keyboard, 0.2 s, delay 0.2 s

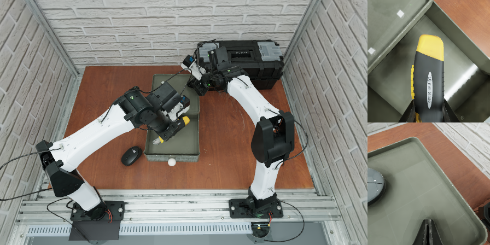R 16 686 590, -65 65 39, 51 -1 86, 0. L -57 671 368, 27 93 24, 68 -1 -73, 31. Camera 908, -1 86 51, 100 2 0

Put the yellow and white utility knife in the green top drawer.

L> w1 x4
